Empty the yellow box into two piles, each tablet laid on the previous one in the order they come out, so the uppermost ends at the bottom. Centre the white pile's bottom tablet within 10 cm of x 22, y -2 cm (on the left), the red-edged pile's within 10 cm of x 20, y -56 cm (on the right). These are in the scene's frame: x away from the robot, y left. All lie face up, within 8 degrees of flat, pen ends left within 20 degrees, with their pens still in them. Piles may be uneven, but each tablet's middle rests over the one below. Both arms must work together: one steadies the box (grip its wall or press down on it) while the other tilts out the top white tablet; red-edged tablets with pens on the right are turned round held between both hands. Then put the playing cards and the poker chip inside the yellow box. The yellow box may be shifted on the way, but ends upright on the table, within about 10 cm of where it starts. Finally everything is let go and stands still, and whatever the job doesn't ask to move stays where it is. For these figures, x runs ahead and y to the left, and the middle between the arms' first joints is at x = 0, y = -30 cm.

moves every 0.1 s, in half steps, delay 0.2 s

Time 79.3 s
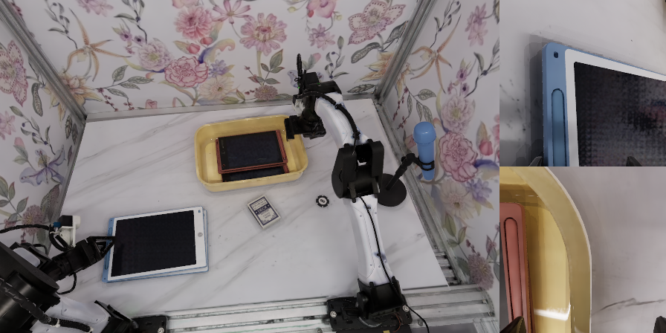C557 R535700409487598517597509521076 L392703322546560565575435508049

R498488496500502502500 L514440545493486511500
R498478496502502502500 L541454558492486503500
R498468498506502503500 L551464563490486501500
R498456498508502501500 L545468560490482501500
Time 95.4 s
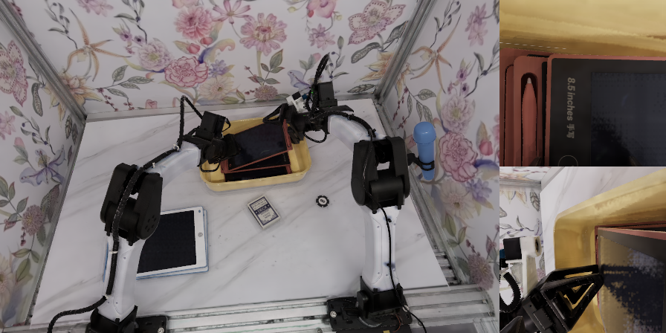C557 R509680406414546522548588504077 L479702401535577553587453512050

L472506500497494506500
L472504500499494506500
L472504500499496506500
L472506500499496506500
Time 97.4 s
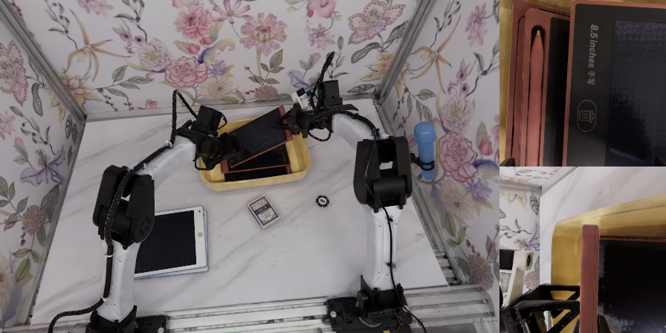C557 R513681408415546525549587509005 L477695393538582543584450521083

R499508494489500515496 L432356522524466476500
R501514494489502511496 L439374529524470482500
R501516490485502513496 L449376510526464478500
R503514490485502517496 L457380490528458472500
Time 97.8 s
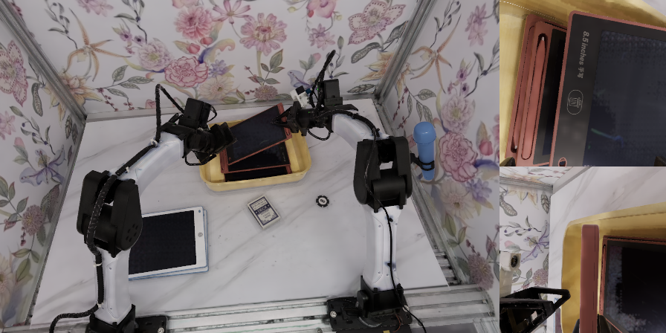C557 R511678408411540524543589511004 L473683392541578547576442530083

R505516490485502513496 L460392493528462476500
R506510495487504515496 L470382493534460475500
R508504497487504515496 L483380490540458473500
R508506495487504513496 L483398485536460477500
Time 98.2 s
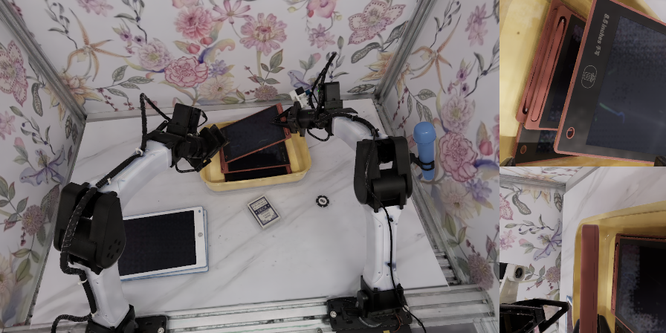C557 R511677408409534522537593510005 L470678384542575552565435540083

R508502495489506515496 L486398479536458475500
R508500495489508515496 L485394483540454473500
R508498495489508515496 L482402480538454475500
R506484497493512515496 L488400477543452472500
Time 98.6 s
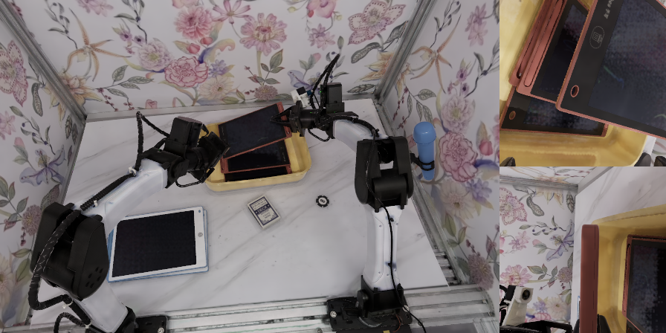C557 R511676408406528522530595508005 L472676374542571557556430545083

R508476495495514516496 L492398477547448468500
R508476495497514514496 L487404487545452472500
R506474495497518514496 L497400494549450466500
R507476493497522514496 L504394502553448462500
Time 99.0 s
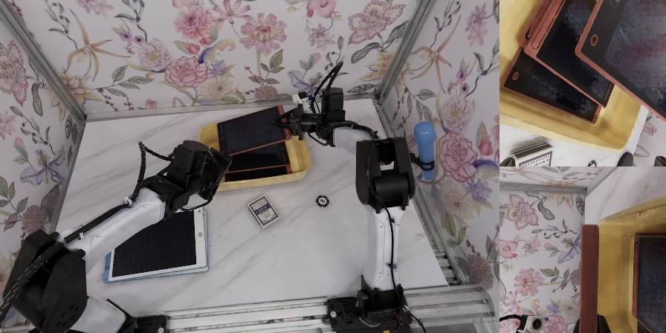C557 R511676406405521524522597503004 L476675359539564567543423548083

R507480489497526514496 L515400507558446459500
R507480493497532514496 L527398516560446455500
R506480499499534514496 L530398543564446453500
R502478498499536514496 L533408559564444453500
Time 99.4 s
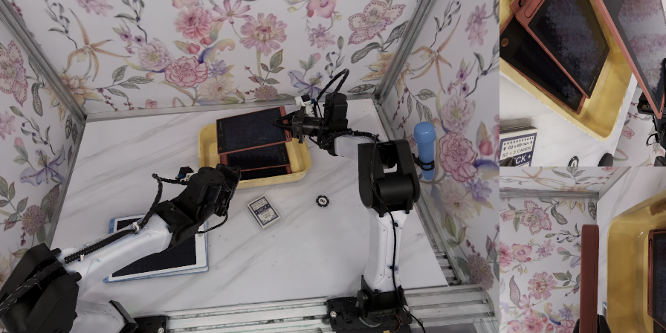C557 R512674403406515529516599501004 L485673352536550579530414541083

R498478498501536514496 L533424565564446459500
R498478496501536514496 L533422563564446461500
R502478498501536514496 L534412569563446463500
R506478499501536514496 L536402573563446467500
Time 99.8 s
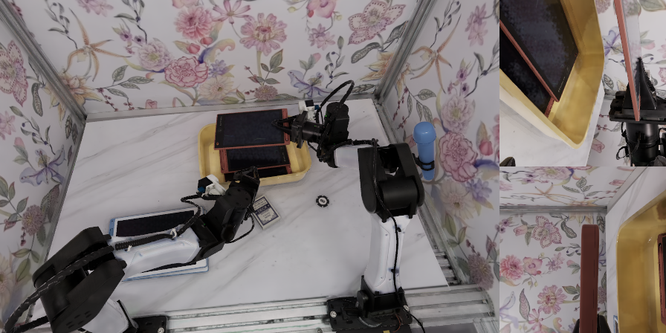C557 R511672400408510539510599499004 L497678355528532591519406527083

R508482505501532510496 L513398561553452470500
R508484501501530510496 L502406564540452477500
R506488499499530510496 L500414570530450482500
R506492497499528510496 L502422570523452484500
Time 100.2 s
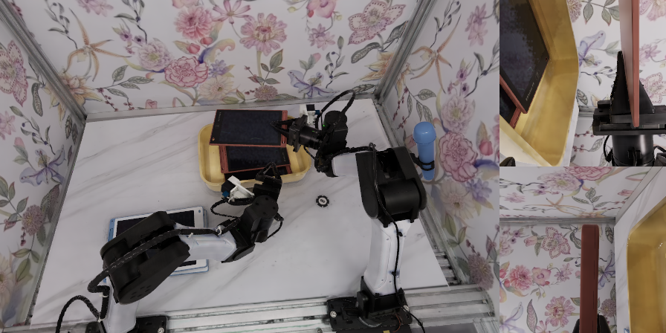C557 R510670399412506547506600500004 L508678362517513598511401511083

R506496501497524506496 L488438569517464487500
R508496505498520504496 L470452564511474491500
R511500507498516504496 L464456565509480491500
R510502505498514502496 L462454565509482491500
